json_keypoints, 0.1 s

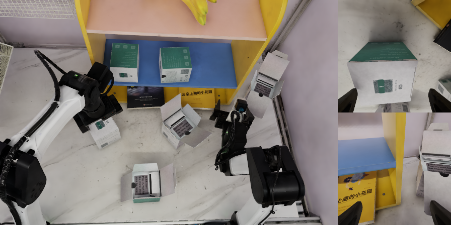R 422 -325 102, 96 -23 -19, -24 -97 -2, 94. L 358 132 125, 7 -7 -100, 51 -85 9, 93. Camera -4 -15 950, 42 -8 -90, -3 -100 8
{"right": {"points": [307.1, -297.4, 124.2, 435.2, -269.2, 102.9, 408.4, -380.0, 100.5]}, "left": {"points": [349.7, 140.1, 244.2, 387.3, 83.8, 130.0, 329.1, 180.6, 119.5]}}

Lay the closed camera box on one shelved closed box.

{"right": {"points": [307.1, -297.3, 124.2, 435.2, -269.2, 103.0, 408.4, -380.0, 100.5]}, "left": {"points": [340.5, 154.4, 252.3, 377.5, 88.4, 143.2, 321.8, 185.7, 124.6]}}
